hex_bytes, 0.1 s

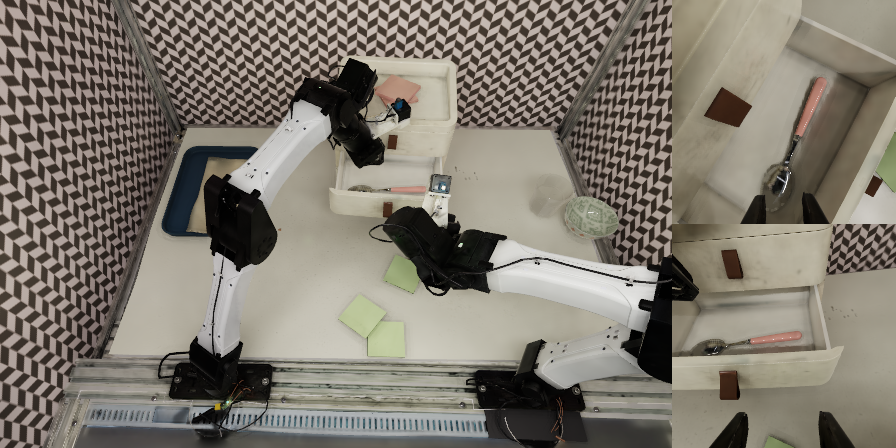R 158 657 473, 9 45 89, 99 7 -13, 44. L 70 643 617, 46 85 27, 42 6 -91, 24. Camera 859, -2 82 57, 100 2 0

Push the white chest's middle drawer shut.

7BD7AC81780A8207F38668097E17D881A8147D3BE4
